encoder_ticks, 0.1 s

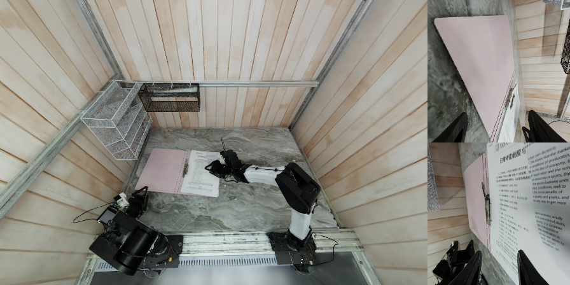R joints 41 113 64 13 -23 66, 344 81 74, 30 78 -55, -8 -55 -83, 41. L joints 65 73 11 9 65 -29, 222 416 59, 93 -16 -34, 31 -22 93, 68. Camera -50 62 802, 63 -1 -77, -2 -100 0
2517,3338,2772,2193,1782,2800,41,2786,2878,2169,2146,2788,1716,68

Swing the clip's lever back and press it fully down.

2535,3410,2862,2190,1716,2852,47,2786,2878,2169,2146,2788,1716,69
